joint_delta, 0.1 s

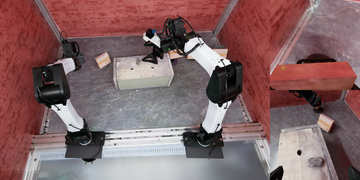R joints 22 110 97 -36 -50 -42, 398 -6 232, 10 86 -50, 99 -12 0, 94. L joints 11 105 63 -3 -18 -8, 454 444 89, 59 43 -69, 48 -87 -14, 87. Camera -138 35 845, 46 2 -89, 1 -100 -1

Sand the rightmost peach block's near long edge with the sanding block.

R500500500500500500501 L502509519478519498460
